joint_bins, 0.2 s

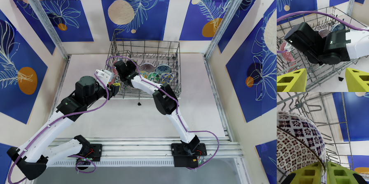R joints 44 139 117 -11 54 -46, 540 20 161, 91 -25 -33, 24 -33 91, 4. L joints -37 55 61 -28 -1 1, 268 106 332, 75 -54 -39, -59 -81 -1, 45. Camera -160 -20 960, 51 1 -86, -1 -100 -1

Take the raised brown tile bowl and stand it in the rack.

125 126 123 130 114 123 0 128 128 128 128 128 128 127
